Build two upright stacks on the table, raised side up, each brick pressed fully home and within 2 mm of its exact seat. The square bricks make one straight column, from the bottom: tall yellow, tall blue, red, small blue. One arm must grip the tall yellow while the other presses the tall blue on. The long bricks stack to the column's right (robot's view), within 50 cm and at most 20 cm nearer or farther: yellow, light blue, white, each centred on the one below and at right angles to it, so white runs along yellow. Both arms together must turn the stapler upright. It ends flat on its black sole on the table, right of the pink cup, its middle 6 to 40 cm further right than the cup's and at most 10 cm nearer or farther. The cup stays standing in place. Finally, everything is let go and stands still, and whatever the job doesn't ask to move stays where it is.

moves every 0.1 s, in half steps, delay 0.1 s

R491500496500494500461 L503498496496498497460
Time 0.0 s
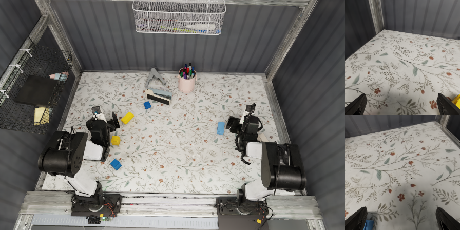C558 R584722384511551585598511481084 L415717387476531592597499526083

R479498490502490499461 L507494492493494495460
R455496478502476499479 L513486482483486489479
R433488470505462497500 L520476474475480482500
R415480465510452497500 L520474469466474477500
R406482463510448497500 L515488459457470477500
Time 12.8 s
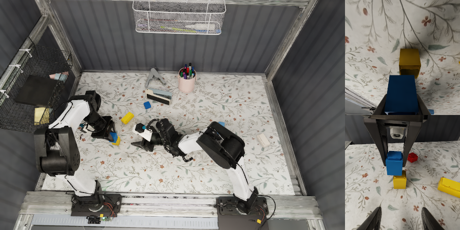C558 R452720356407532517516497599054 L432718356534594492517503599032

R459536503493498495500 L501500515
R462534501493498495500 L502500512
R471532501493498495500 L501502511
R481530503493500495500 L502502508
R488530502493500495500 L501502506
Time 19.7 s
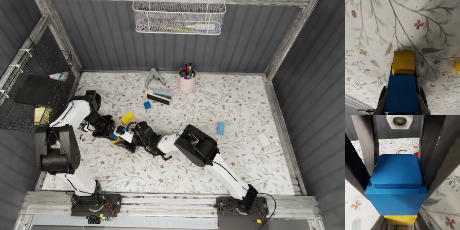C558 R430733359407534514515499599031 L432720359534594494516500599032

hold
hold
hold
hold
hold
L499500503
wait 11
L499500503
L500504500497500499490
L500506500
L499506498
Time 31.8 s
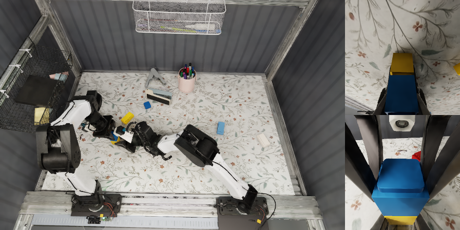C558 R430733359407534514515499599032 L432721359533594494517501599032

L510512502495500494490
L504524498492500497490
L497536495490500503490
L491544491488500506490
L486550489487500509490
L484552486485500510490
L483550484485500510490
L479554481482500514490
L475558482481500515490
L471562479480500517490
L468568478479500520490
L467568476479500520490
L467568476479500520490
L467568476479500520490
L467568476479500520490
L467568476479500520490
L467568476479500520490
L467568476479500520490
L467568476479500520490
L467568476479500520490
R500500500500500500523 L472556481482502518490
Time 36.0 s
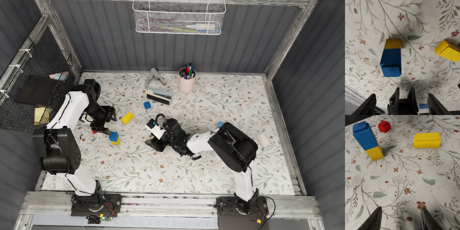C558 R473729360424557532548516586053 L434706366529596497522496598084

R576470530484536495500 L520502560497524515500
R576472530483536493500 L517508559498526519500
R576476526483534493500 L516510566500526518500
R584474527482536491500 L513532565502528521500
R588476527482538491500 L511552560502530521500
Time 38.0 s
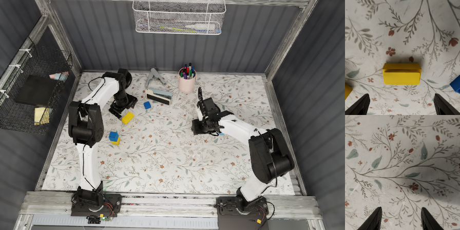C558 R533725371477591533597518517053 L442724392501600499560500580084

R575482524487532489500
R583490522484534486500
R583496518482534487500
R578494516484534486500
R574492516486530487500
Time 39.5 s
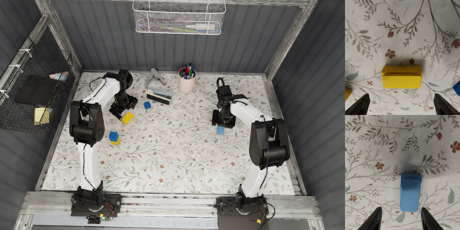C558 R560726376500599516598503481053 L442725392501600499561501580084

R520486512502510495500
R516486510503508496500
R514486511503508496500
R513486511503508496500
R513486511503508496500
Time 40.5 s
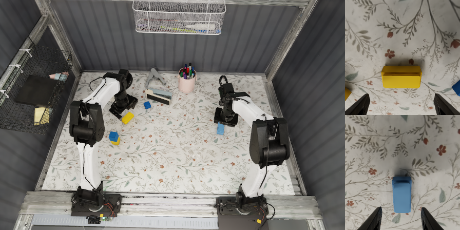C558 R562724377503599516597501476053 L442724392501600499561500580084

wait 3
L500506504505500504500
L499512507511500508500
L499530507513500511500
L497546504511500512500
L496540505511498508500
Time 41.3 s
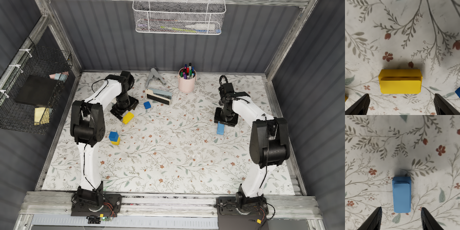C558 R562724378503599516597501476053 L442730392496600501562502578084

L495532507510496506500
L495524507508496503500
L497520506505496502500
L496514502
L496512500
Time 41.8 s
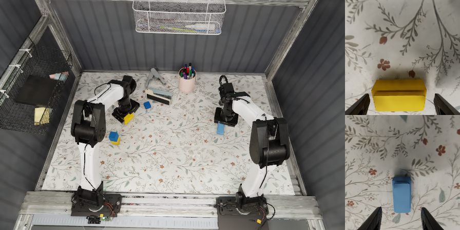C558 R562724378503599516597501476053 L442733393495600504562499578084

L495512496
L495512494
L495512494
L495512494499496503490
L495508494499498503490
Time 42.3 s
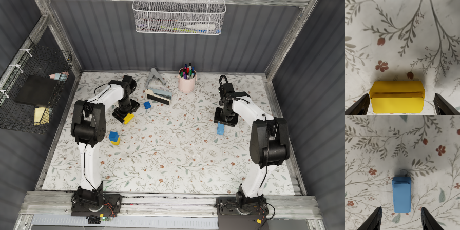C558 R562724378503599516597501476053 L442734393495600504562500579081

L496504497501498502494
hold
hold
hold
L500496500500500500460
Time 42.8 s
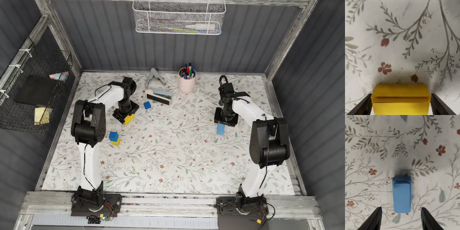C558 R562724378503599516597501476053 L441735393494600504561500579075

L500498500500500500460
L500496500500500500460
L500498500500500500460
L500496500500500500460
hold
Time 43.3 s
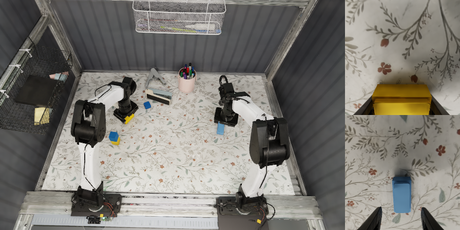C558 R562724378503599516597501476053 L441735393494600504561500579064

hold
L500488500
L500478500
L514462493500504500490
L525446487502510499490
L550450474504518498490
L569454464504524498490
L576466459504526498490
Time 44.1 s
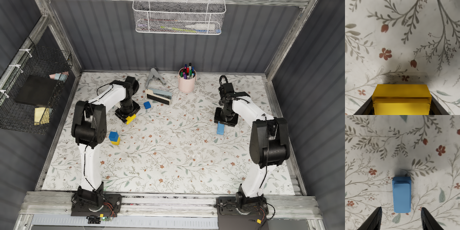C558 R562724378503599516597501476053 L449729389494600505567500574064

L575482450500528500490
L572492447498528501490
L571492450500528500490
L551490464502522499490
L552488466504522498490
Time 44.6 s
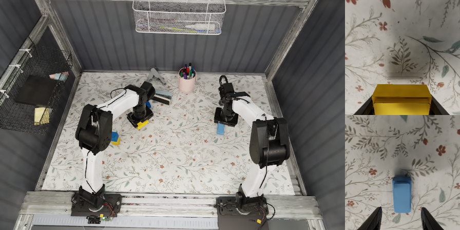C558 R562724378503599516597501476053 L464729379494600504578502562064

L558486468504524498490
L568488462505528497490
L559488470503524496490
L558488468503524496490
L560488469503524496490
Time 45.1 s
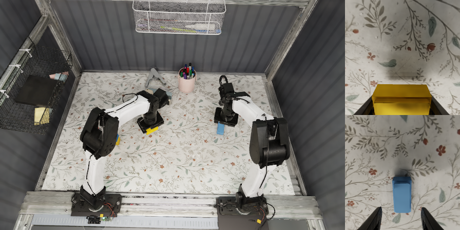C558 R562724378503599516597501476053 L476729372495600505587502550063

L570488462503528496490
L562488468503524496490
L565488469503524496490
L567488472503524496490
L576490468503526496490
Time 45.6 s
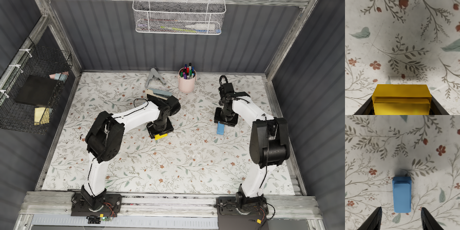C558 R562724378503599516597501476053 L487728365497600506593501537063

L561496471501522497490
L560506467498524501490
L560512464497524504490
L572512461497528504490
L559510465496524502490
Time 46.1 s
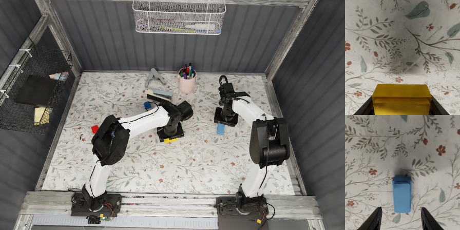C558 R562724378503599516597501476053 L501726357499600508598499522063

L559508465496524502490
L559508465497526504490
L567510463497526504490
L556512464497524504490
L543520466497522504490
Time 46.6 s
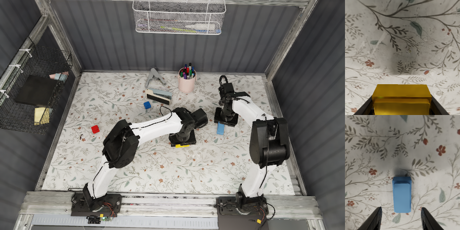C558 R562724378503599516597501476053 L515726350501600509600498507063

L531524477496516505490
L529528483497514504490
L529528487497514504490
L524524485496512502490
L519522493498510501490
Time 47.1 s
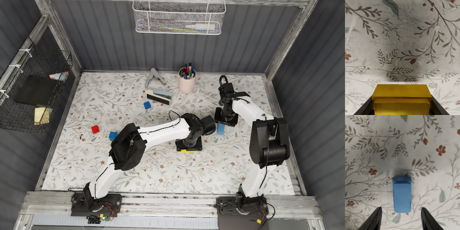C558 R562724378503599516597501476053 L520729346500600508600500499063

L512524496498506501490
L509528500
L509532500
L508532498
L505534497
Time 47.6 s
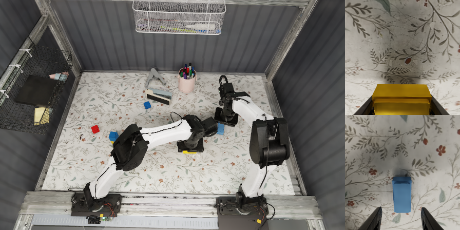C558 R562724378503599516597501476053 L521730346501600508600499499063

L503534496496506502490
L503532496496506502490
L503528496496504502490
L503526496
L502524495
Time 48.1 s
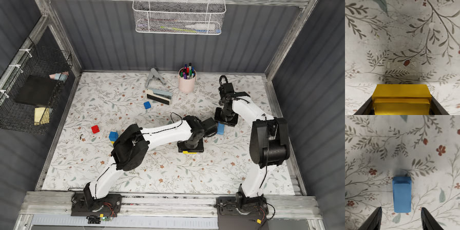C558 R562724378503599516597501476053 L521731346501600509600499498063

L502526495497504504490
L500522496
L502514495
L503504496
L504498498
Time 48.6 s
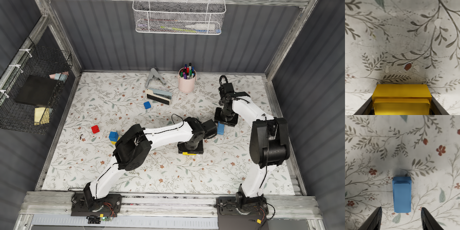C558 R562724378503599516597501476053 L521735345500600508600501497063

hold
hold
hold
L502496499499500498522
L502496499499500498522
L500494500499500498520
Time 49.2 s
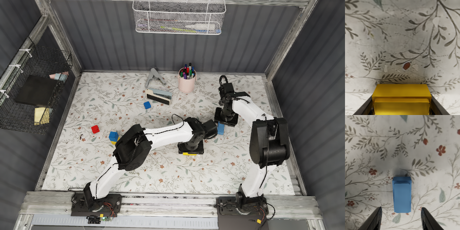C558 R562724378503599516597501476053 L521735345500600507600500496084

L501494502
L501482502
L501472502
L498446501
L498420501
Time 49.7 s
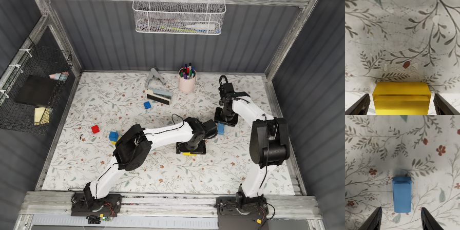C558 R562724378503599516597501476053 L522732345500600507600500496084

L472410508503496501469
L446410512504494500469
L416422516505492502483
L400430525507488501500
L398442533510486502500
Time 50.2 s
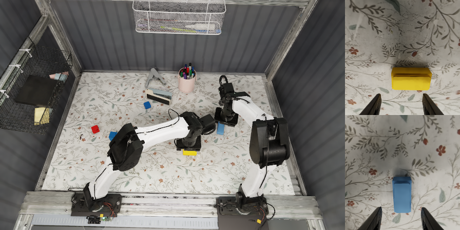C558 R562724378503599516597501476053 L514723345499600506600501499054

L425456530511490499500
L430462530511492499500
L429460532512492498500
L416458534515490499500
L432456533514492497500
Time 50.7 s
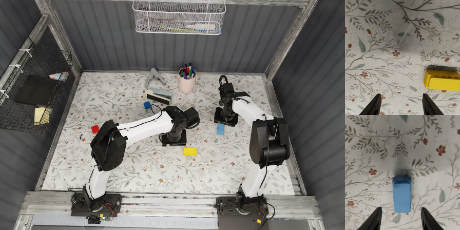C558 R562724378503599516597501476053 L498719349496600507600503505054

L432456533516492496500
L427458533514492497500
L413462532513490500500
L429462532513490500500
L431462531515492499500
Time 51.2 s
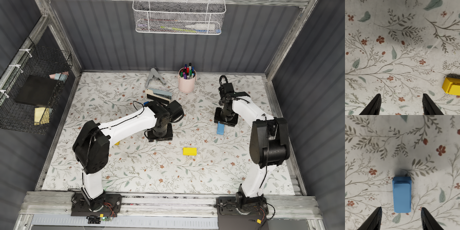C558 R562724378503599516597501476053 L483715354496599511599503512054

L425464530514492502500
L411462528514492502500
L426464527514492502500
L426464527514492502500
L422466527513492503500
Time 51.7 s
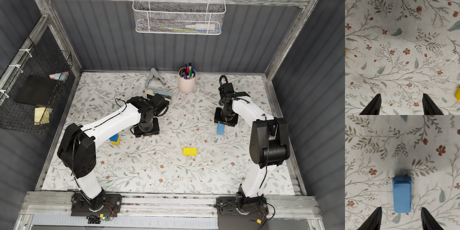C558 R562724378503599516597501476053 L471711358495599514598502518054

L411464528513492503500
L423466526513492503500
L426466522513494503500
L421468521511494503500
L410468522511492503500
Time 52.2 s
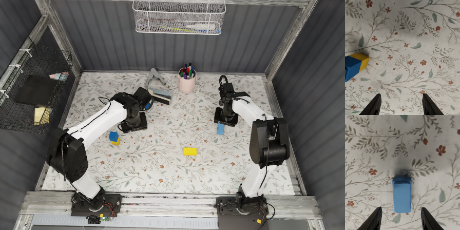C558 R562724378503599516597501476053 L457707362494598517597502523054

L424468519511494503500
L425474516511494503500
L422480518511494503500
L409486520511492503500
L431484520513494503500
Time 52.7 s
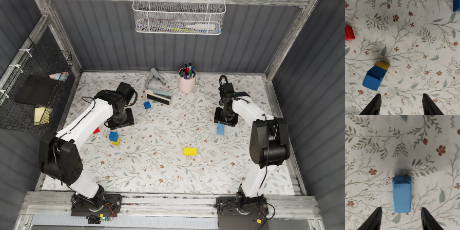C558 R562724378503599516597501476053 L441706366491598518595503531054

L440496520514496502500
L439510522514496502500
L425522525514494502500
L439512525514494502500
L445512528516496501500
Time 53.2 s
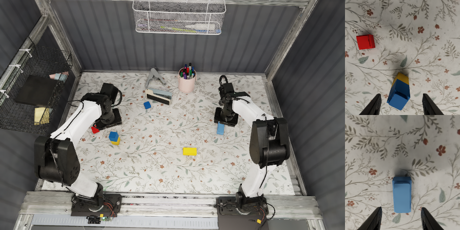C558 R562724378503599516597501476053 L426711368488597519593504536054

L442514532518496500500
L430524534518492500500
L440516528516492501500
L449516531516496501500
L451520532514496502500
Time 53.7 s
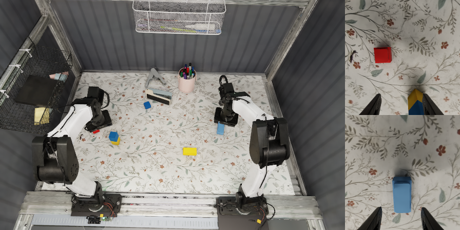C558 R562724378503599516597501476053 L416716371487597523591503541054

L452524529512496501500
L453524527510496502500
L463516524512498501500
L471510522512498501500
L473506518510498502500
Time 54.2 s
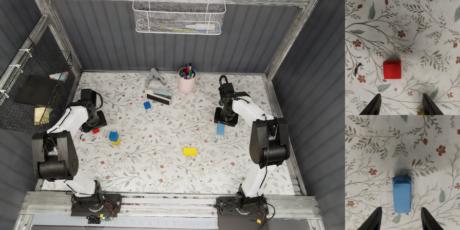C558 R562724378503599516597501476053 L408722373486596525590502543054

L478506518509498500500
L479506515507498501500
L480506513507498501500
L479506511507496501500
L479508511506496499500
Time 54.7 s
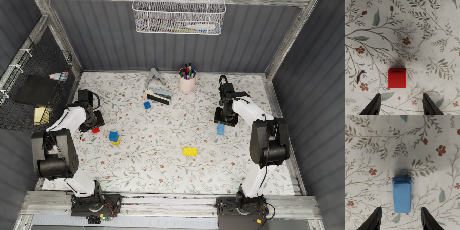C558 R562724378503599516597501476053 L405723375485595527590501544054

L483504511
L488502508
L493498508
L492496506
L492496506
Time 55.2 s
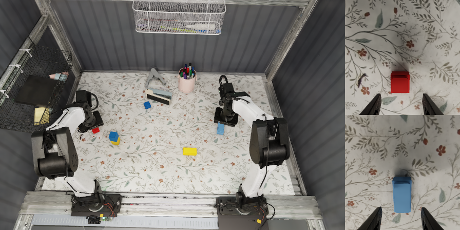C558 R562724378503599516597501476053 L404724375485595527589501545054

L492496506
L494496505
L497498504
hold
hold
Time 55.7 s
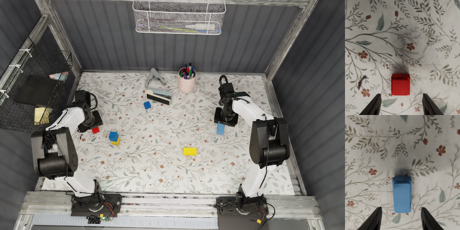C558 R562724378503599516597501476053 L403724376485595528589500545054

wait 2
R498508501502498499500 L497504504
R498518501502496499500 L496512505503500501500
R500536500 L494530505
R502554495 L496548505
R502558490496496497500 L497550504
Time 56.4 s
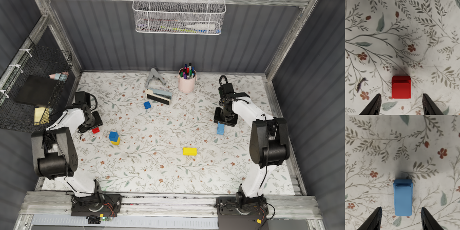C558 R562727378503598518597502476053 L402727376485594529589500546054

R502552490496496497500 L499544503498502501500
R502538495 L498528505
R501528497 L499520507
R502522495 L499514507
R503518492 L500510504
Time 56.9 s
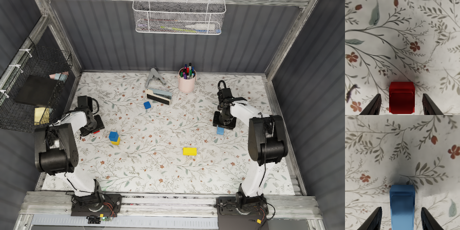C558 R562733378503598518597502477053 L402733376485594529589500545054

R503516489 L501508502
R503514489 L500506500
R503514489 L500506500
R503512489495500498491 L502508499497500499489
R503508492496500497491 L502508499497500499489
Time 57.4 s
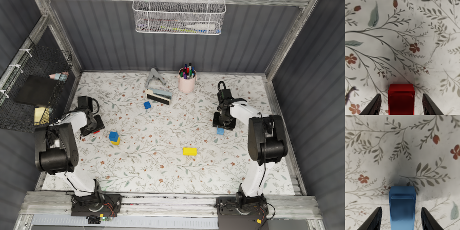C558 R562734378503599517597501477049 L402733376485594529589500545049

R503504496497500499494 L500504500500500500494
hold
hold
hold
R501498502502500499467 L502500499500500500466
